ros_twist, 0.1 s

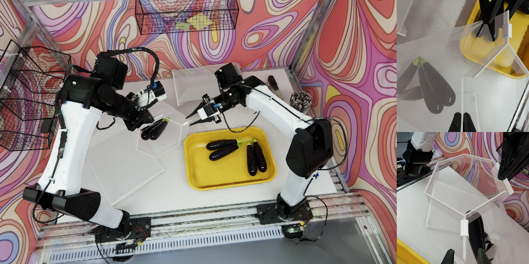R 285 12 265, -25 91 -32, 77 39 50, 23. L 274 143 309, 20 -45 -87, -91 -42 1, 1. Camera -114 14 865, 50 -3 -86, -10 -99 -3

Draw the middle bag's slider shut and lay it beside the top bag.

right_twist: {linear: {x: 0.006, y: 0.001, z: -0.006}, angular: {x: 0.04, y: -0.03, z: -0.01}}
right_gripper: {position: 0.022}
left_twist: {linear: {x: 0.000, y: 0.000, z: 0.000}, angular: {x: 0.00, y: 0.00, z: 0.00}}
left_gripper: {position: 0.000}
